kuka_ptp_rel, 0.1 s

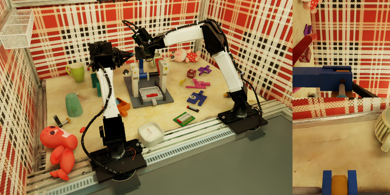R joints 43 124 105 -23 41 31, 494 -3 178, 85 -13 -52, -14 -99 0, 49. L joints -9 140 98 43 75 -90, 528 61 174, 9 -100 -1, -1 -1 100, 13. Camera -517 394 640, 75 -32 -58, -39 -92 0

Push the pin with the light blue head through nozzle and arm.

R: GRIP(6.7)
L: PTP_REL {A1 -0.08, A2 0.10, A3 0.19, A4 -0.08, A5 -0.09, A6 -0.01}
L: GRIP(0.0)
